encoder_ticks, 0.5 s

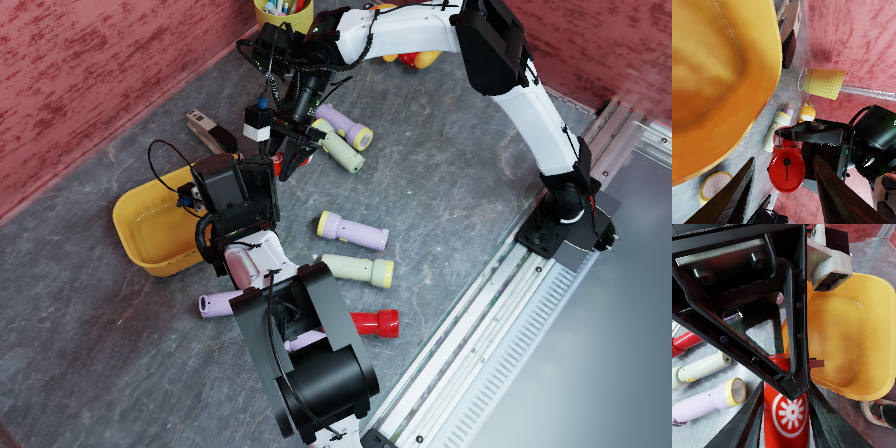R joints 22 129 107 -51 -51 -61, 401 0 107, -13 78 -61, 99 8 -11, 37. L joints -25 102 58 11 29 -80, 396 27 123, 46 -75 -48, 35 -35 87, 56. Camera -27 365 862, 32 -40 -86, -77 -63 0
2296,3518,3266,1466,1464,1354,37,1764,3205,2705,2175,2375,1143,56

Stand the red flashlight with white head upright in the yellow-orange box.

2296,3523,3273,1460,1462,1350,0,1764,3223,2722,2167,2378,1142,0
